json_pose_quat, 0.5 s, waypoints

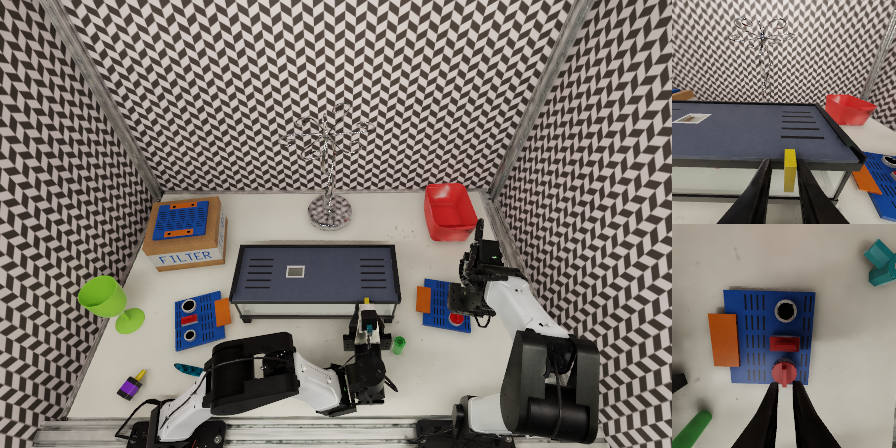R 277 -348 73, 26 -4 -97, -16 -99 0, 16. L 245 -100 135, 100 1 0, 1 -100 3, 24. Camera -119 -37 889, 63 0 -78, 0 -100 -1
{"right": {"position": [0.277, -0.348, 0.073], "rotation": [0.010, 0.988, -0.078, 0.130], "gripper": 0.016}, "left": {"position": [0.245, -0.100, 0.135], "rotation": [0.005, 0.708, 0.013, 0.706], "gripper": 0.024}}

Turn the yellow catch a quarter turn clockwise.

{"left": {"position": [0.245, -0.102, 0.136], "rotation": [0.007, 0.708, 0.006, 0.706], "gripper": 0.007}}
